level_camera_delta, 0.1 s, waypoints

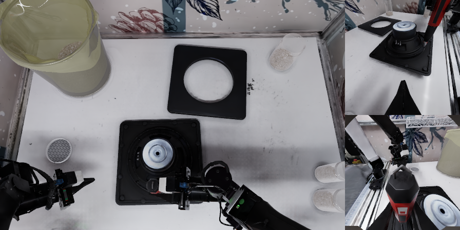R -55 676 23, -98 21 4, 5 4 100, 32. L -251 750 43, 80 51 31, 37 -1 -93, 0. Camera 848, -1 95 31, 100 1 0

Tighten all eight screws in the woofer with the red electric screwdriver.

R498490503504500503468 L500500500499500500500
